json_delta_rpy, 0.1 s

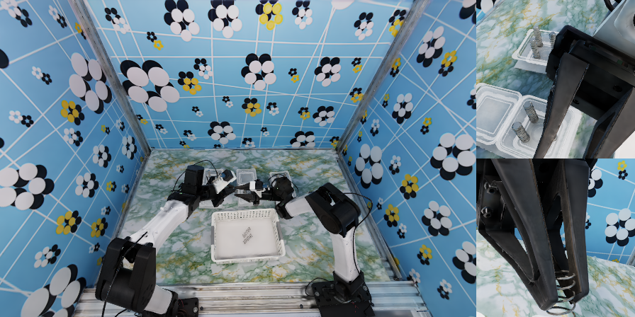R 364 35 171, 14 99 7, 95 -15 28, 27. L 358 60 201, 34 -82 -46, -94 -33 -10, 15. Camera -74 84 878, 66 -7 -75, -10 -99 1

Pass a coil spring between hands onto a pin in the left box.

{"right": {"position": {"x": -1.4, "y": -4.8, "z": -0.1}, "grip": 0.37}, "left": {"grip": 0.00}}
